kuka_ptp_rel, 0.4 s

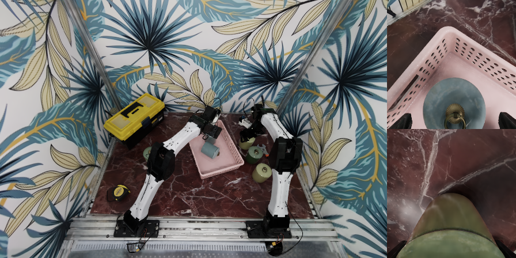R joints 0 130 118 -70 -5 -28, 470 -285 70, 9 8 -99, 47 -88 -3, 79. L joints -37 137 129 -43 -1 0, 495 -60 125, 50 -36 -79, -59 -81 -1, 88. Camera -97 59 880, 62 -1 -79, 0 -100 2

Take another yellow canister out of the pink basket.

R: PTP_REL {A1 0.06, A2 0.06, A3 0.11, A4 0.08, A5 0.07, A6 0.00}
R: GRIP(38.0)
L: GRIP(89.4)
